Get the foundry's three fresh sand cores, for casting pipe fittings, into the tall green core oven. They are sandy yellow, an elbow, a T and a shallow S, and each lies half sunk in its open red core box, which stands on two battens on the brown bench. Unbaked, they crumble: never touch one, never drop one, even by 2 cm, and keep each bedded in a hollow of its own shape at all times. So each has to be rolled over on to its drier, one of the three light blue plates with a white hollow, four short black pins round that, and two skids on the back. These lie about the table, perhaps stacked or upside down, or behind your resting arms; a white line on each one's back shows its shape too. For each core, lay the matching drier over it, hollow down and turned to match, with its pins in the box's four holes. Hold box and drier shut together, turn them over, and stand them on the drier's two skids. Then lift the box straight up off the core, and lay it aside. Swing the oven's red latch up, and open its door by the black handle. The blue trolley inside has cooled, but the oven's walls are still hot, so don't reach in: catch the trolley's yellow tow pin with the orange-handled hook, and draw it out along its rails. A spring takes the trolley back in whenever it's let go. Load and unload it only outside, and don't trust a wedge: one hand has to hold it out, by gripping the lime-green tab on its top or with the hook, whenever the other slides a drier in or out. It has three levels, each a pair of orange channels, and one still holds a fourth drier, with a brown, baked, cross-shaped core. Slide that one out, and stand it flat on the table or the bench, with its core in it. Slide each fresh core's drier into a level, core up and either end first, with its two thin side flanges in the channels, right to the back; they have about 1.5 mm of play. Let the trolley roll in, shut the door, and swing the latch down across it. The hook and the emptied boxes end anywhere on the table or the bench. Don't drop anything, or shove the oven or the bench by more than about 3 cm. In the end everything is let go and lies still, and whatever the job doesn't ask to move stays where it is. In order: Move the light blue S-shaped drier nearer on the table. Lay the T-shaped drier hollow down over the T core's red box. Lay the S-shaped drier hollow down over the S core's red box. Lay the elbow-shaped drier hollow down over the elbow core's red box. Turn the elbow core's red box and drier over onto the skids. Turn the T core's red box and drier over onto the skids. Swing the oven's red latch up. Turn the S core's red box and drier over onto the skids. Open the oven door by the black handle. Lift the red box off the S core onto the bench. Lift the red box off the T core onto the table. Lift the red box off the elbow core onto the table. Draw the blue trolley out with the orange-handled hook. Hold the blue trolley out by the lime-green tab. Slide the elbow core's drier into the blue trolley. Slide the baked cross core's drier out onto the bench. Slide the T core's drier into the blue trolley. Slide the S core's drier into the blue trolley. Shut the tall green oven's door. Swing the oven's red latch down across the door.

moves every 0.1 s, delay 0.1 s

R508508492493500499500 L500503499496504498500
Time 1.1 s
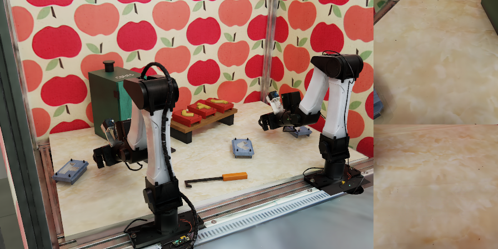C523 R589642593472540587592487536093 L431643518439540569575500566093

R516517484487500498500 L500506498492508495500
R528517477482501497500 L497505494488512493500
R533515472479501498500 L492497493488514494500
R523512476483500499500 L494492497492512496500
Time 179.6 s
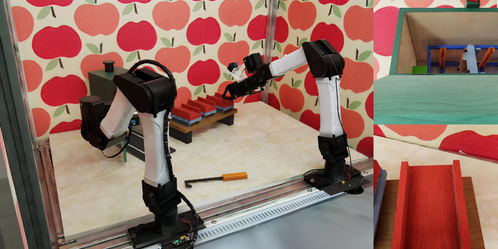C523 R546621611445558560573500568077 L438606528515500599501600500050

R487508512
R489506511
R488505511
R490507509
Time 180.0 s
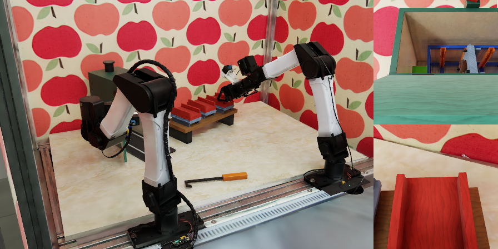C523 R541625615444558559573500568077 L438606528515500599501600500050

R494505505
R495504505
R495503505
R494504505
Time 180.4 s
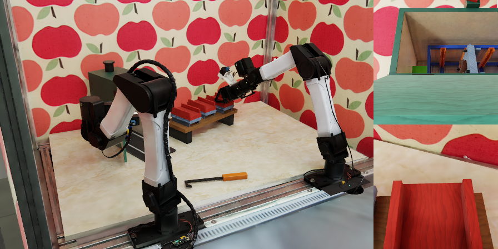C523 R539627617445558559573500569077 L438606528515500599501600500050

R494505505
R495506504
R496505504
R497503502
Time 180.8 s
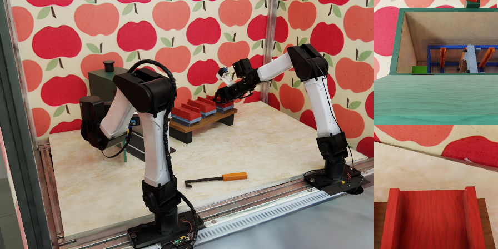C523 R538628619444558559573500568077 L438606528515500599501600500050

R498501501
hold
hold
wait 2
R500500500500500500475
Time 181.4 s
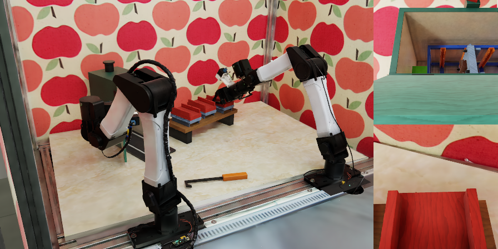C523 R537629619444558560573500568077 L438606528515500599501600500050

R500500500500500500475
R500500500500500500487
R500500500500500500489
R500500500500500500489
R500500500500500500489
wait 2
R500501500
R500501499499500499490
R500502499498500498490
R500502499497500497490
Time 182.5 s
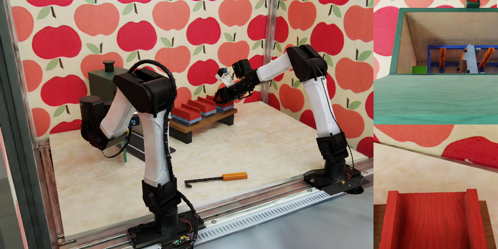C523 R537629619444558560573500568064 L438606528515500599501600500050

R501487498498500499490
R501472497500500500490
R502466495500498500490
R503462494
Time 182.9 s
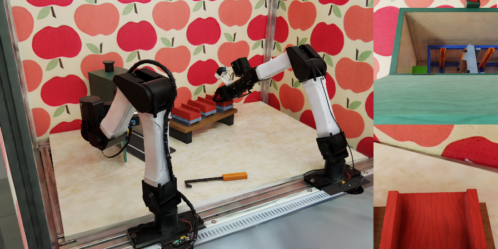C523 R537627620445560559573500568064 L438606528515500599501600500050

R509449497502497502490
R516437501504498503490
R527443505505497504490
R537454509506498504490
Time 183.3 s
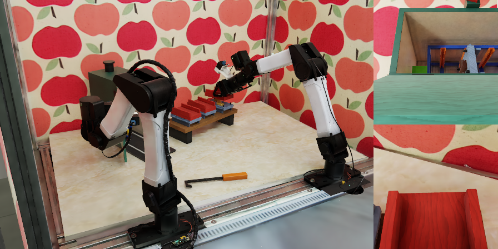C523 R537619621445560558573501569064 L438606528515500599501600500050

R544477510505498503490
R543496508505497502490
R534504503505496502490
R529506501505496502490
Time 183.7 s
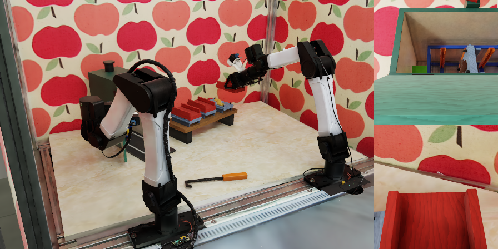C523 R551616626446558561575500566064 L438606528515500599501600500050

R527501501507496502490
R520494500507495503490
R517501498505496501490
R512507497503496501490
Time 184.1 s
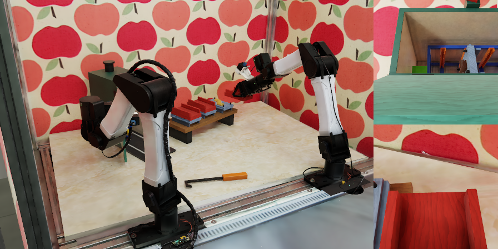C523 R560625628447559561575501566064 L438606528515500599501600500050

R507507496502496500490
R507504496502496501490
R507501498503496501490
R511509498503496502490
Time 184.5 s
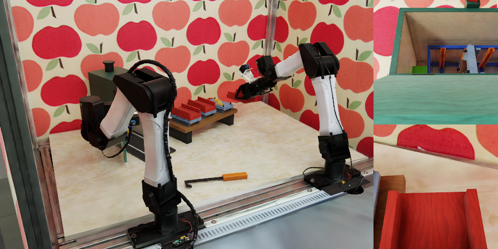C523 R563627628446558561575500566064 L438606528515500599501600500050

R515515498503497502490
R518525498503497501490
R518531498503497501490
R514534499503498501490
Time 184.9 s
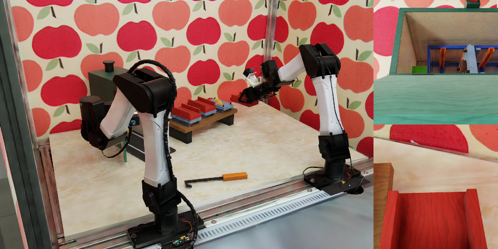C523 R567633628446557562575500566064 L438606528515500599501600500050

R511534499502498501490
R507530499502498501490
R505523500502498501490
R504516499503498501490
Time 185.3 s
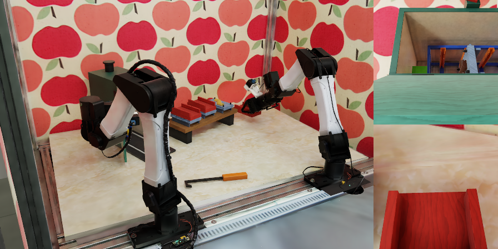C523 R571645628448558562576500565064 L438606528515500599501600500050

R503513498502497501490
R503512496502497500490
R503513496
R503513494
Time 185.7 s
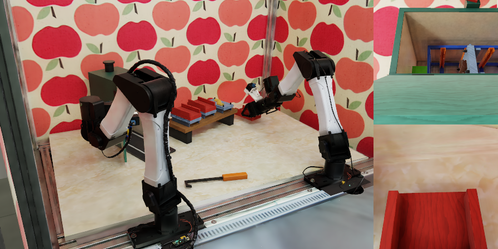C523 R571649629447557563576499564064 L438606528515500599501600500050

R503513494500498500490
R503512493
R503512494499498500490
R503512493
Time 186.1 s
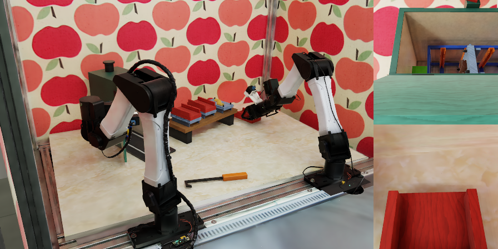C523 R571652629447557563576499565064 L438606528515500599501600500050

R503510494
R503507494
R503505494
R503504494
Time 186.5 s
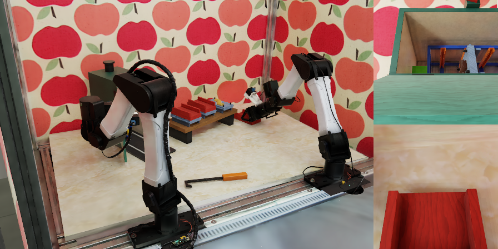C523 R571653629448558563576499565064 L438606528515500599501600500050

R503504494
R503503495
R501501497
R501501497
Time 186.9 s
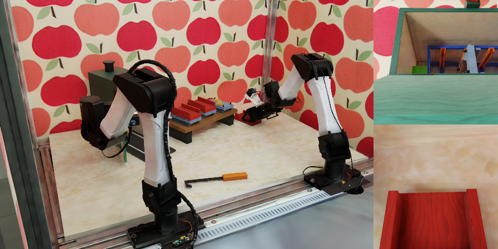C523 R572654628447557562576500565064 L438606528515500599501600500050

R501501497
R501501498
R501501498
R501501498
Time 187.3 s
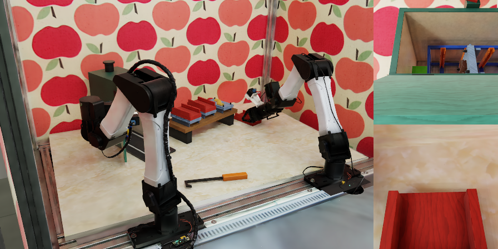C523 R572654628446557562575499566064 L438606528515500599501600500050

R501502498
R501502498
R501502498
R501501498
R501502498
R501502498
R501502498
R501501498
R501502498
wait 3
R498491504502499501514 L498515501496498498514
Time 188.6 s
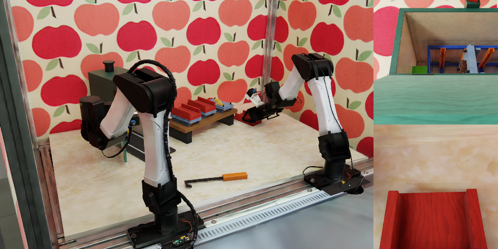C523 R572654627446557562575500566064 L438606528515500599501600500050

R495481509505499502505 L496531501491497495507
R495480510506499503500 L495534501491495496500
R495473511507499503511 L493536501490495496514
R496469511508499504515 L493534501491495497517
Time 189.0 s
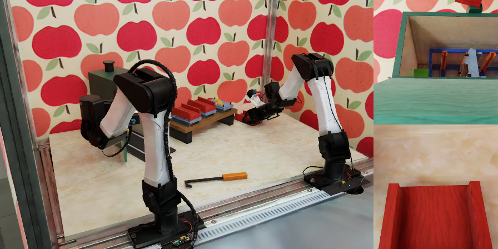C523 R572655626446559560575500566072 L439605528517500599503600500061

R497467508507499503509 L495534500491495497527
R498466507507499504500 L495534498491494497519
R502462501505499503500 L495534494491495497510
R506459495504499503500 L496534490491495497500
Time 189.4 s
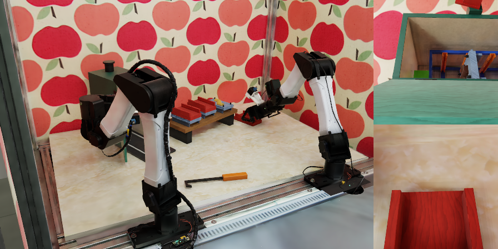C523 R573651626447559561575500566084 L440604528518500598503600500092

R503453488504500502500 L494535481491495496500
R499448485505501502500 L493538473491495495500
R495459490505500502500 L493540478491495495500
R485467489504501501500 L494541477491494492500
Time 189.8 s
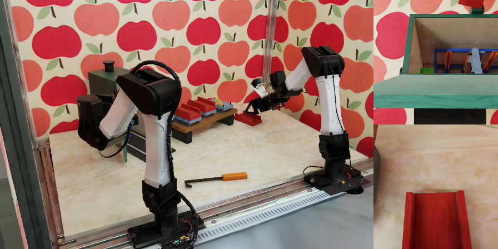C523 R576642622447558562576500565084 L439603524518499598501600501092

R475475485503502501500 L493540475491493491500
R471479483502502501500 L492539473491492490500
R470474482503503502500 L493534480491490489500
R471469485504505503500 L497533489491488486500
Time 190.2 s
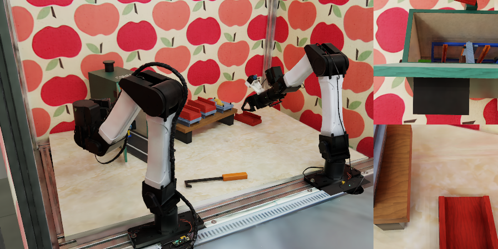C523 R569635614447559561574498567084 L438604515515499599503600500092

R470469483504505504500 L498534493490486483500
R477474490503505504500 L495537495490487484500
R478474491503505504500 L495538496490485482500
R476472491503505504500 L497539495489484480500
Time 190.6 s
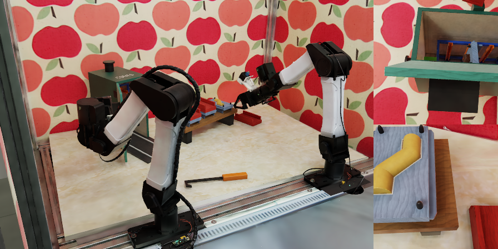C523 R560630608446558561574497567084 L440601512512498599507600501092

R470466488504505505500 L500538494489482478500
R471464491506504506500 L498536495490484481500
R471459492506504507500 L496538496489483480500
R470457493506505507500 L495542497488482478500
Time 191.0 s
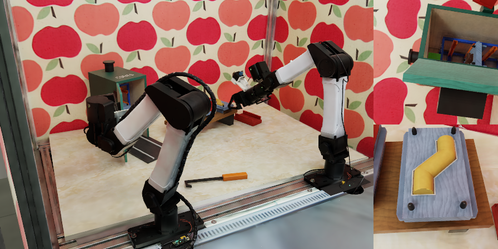C523 R552627600448561560574498567084 L443598510503497600517599503092

R466453491506505508500 L497541496488481477500
R469455493507504508500 L495542496488483480500
R471465490504504507500 L494543497487480477500
R472475488502504505500 L495544498486477473500
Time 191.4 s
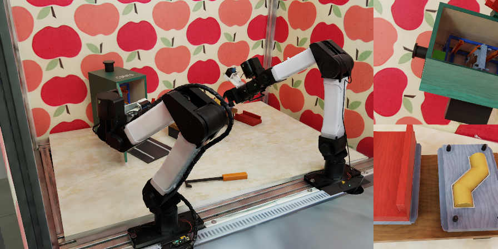C523 R543622594447560560574498567084 L447594510495496600528596506092

R470482488501503504500 L497537500487474472495
R467486488501502503500 L494533499486472472495
R469486498502503505500 L489538500484470471500
R470488507503504506500 L485539500483469471500
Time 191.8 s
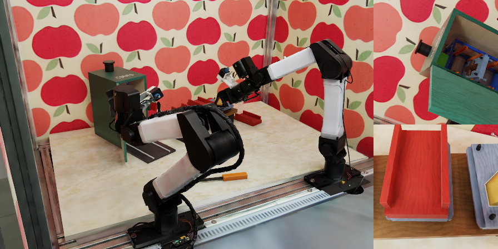C523 R536621587447562558573498568084 L454589510484496599545588511088

R474493514503504506500 L486540499482469473500
R478495518503504505500 L486541498481469474500
R482490517503504506500 L487542499480469476500
R484485514504503507500 L487541499479469478500
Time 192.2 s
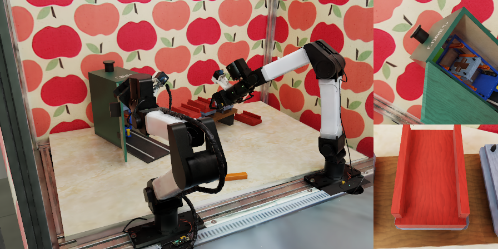C523 R532624588449563558574498568084 L459586513471504595566573517088

R486483512504503507500 L489540498479470479495
R487483511504503507500 L489540497478470481495
R487483511504503507500 L492540496477471482500
R487483511504503507500 L493537495477472484500
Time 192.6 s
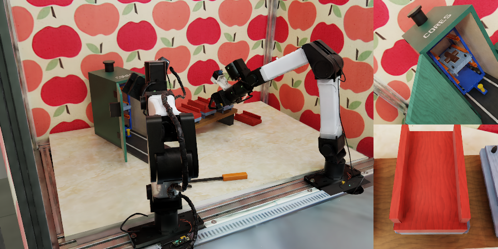C523 R531623588449563558574498567084 L464584516459517590580554526083

R489485509504502506500 L495535495477473485500
R491490506503501505500 L496535494477474486500
R494494503502500503500 L497534494477475487495
R496497502 L498532493477476488495
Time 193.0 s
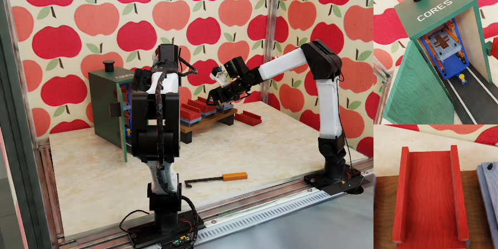C523 R529620591447560561575500566084 L468583519453532582586536536083

R498498501 L499531495477477488500
L499531496477479488500
L499531498477480489500
L499531500477482489500
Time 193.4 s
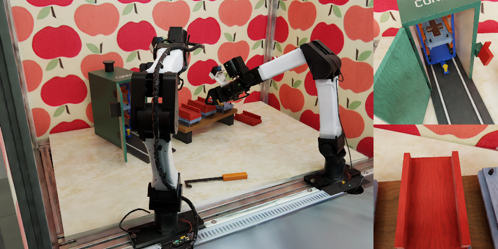C523 R528620591447558561576500566084 L472579524451549572586510551079

L498530502478484491500
L496530503478485492500
L495530502479488495500
L495530502479491498500
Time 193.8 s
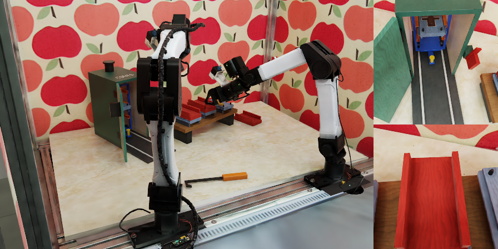C523 R528620591447558561576500566084 L475576531453560565577491563079

L493534496478494502500
L489535496479496505500
L486537496479497508500
L484536497479498509500
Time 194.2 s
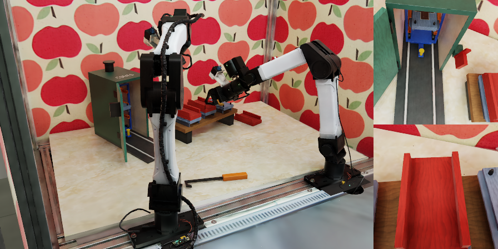C523 R528620591447558561576500566084 L477575534457564563572482567079

L485535498479499510500
L485536496479500511500
L484538495478500512500
L483539494478500513500
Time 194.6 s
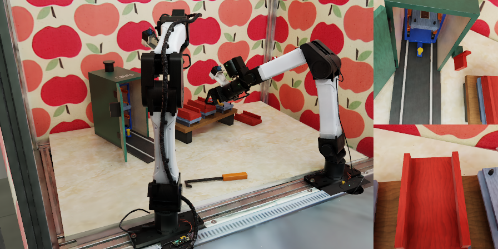C523 R528620591447558561576500566084 L476577536457566562569480569079

L484539495478501513500
L485538494478501513500
L486538494478502513500
L487538494478502513500
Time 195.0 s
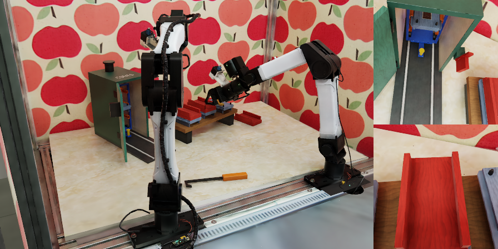C523 R528620591447558561576500566084 L475577537457566562568479570079

L487538493478502513500
L488538493478502513500
L488534492480501513500
L489522491484501511500
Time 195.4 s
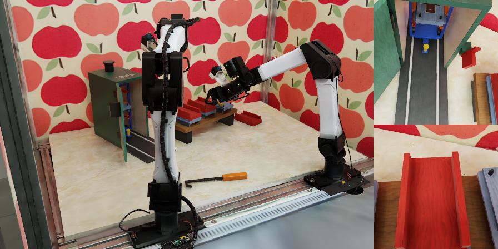C523 R528620591447558561576500566084 L474583537456569557569486571079

L491508490490501509500
L493499492495501506500
L496497495498500504500
L498497497
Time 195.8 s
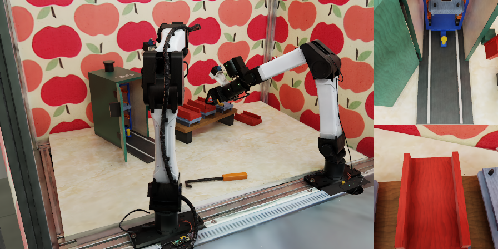C523 R528620591447558561576500566084 L472587536451571550571499571079

L500497499
L501498500
L502498500
L502498500
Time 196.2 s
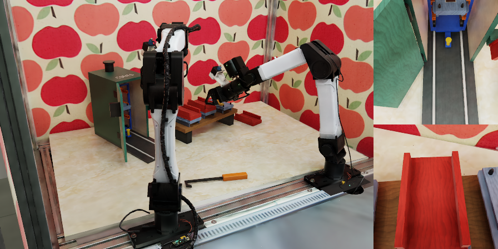C523 R528620591447558561575500566084 L471587535449571549571502571079

L502498500
L501498500
L502498500
L502498500
L501498500
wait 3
L501501501
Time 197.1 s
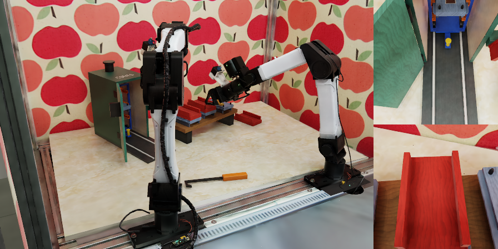C523 R528620591447558561575500566084 L471586535449571549570501571079

L501501502
R495502506 L501501501
R490504511
R483509519501500500500
R481515521
R485514516
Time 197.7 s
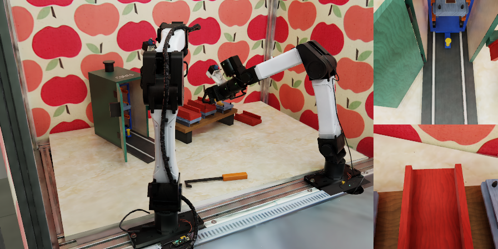C523 R525619594446557562575500566084 L471586535449571549570501571079

R487512514
R489508514
R488508515
R490509514
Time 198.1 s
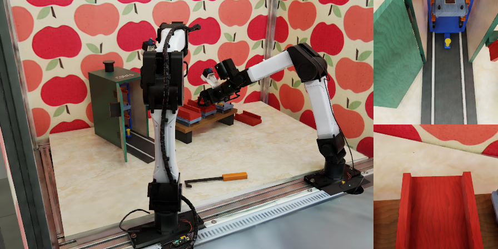C523 R520624598447559561575499566084 L471586535449571549570501571079

R494507510
R495505509
R495503510
R494504511
